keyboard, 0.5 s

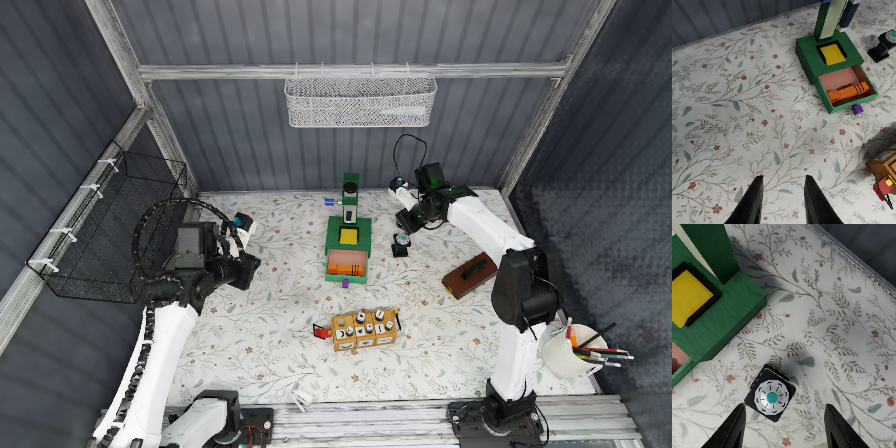R 199 729 616, -23 85 48, 78 -13 61, 56. L -203 636 413, 28 70 65, 92 0 -39, 28. Camera 880, -1 77 63, 100 1 0

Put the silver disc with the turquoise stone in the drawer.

R> a2 f10 w6 k9 q5 l4 x1 L> x1
